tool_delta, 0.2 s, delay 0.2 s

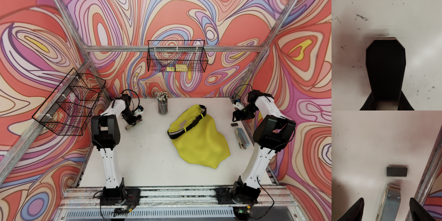R 510 699 492, -3 99 11, 98 1 18, 66. L -246 746 497, 9 99 6, 70 -3 -71, 26. Camera 795, 0 77 64, 100 0 0

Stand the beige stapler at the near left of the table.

R510497460498522499501 L472529473496505547474
